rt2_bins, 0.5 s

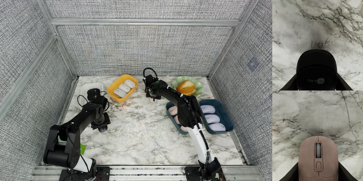R 513 -71 37, 45 -12 -88, -21 -98 2, 58. L 268 279 55, 16 6 -99, 39 -92 0, 59. Camera -130 69 881, 63 -1 -77, 0 -100 1

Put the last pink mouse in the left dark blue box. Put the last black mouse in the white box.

0 129 129 142 128 128 128 156 128 128 141 129 129 128 142
